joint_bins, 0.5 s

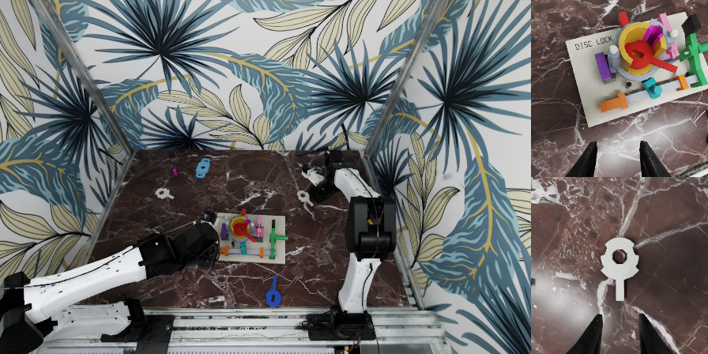R joints -1 112 86 -46 -11 -35, 436 -275 71, 27 20 -94, 58 -82 0, 34. L joints -58 67 50 -45 -17 -35, 195 91 141, 47 -24 -85, -34 -94 8, 38. Camera -113 -65 890, 62 -1 -79, -1 -100 1

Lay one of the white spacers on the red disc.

131 137 116 148 129 131 121 128 128 128 128 128 128 106
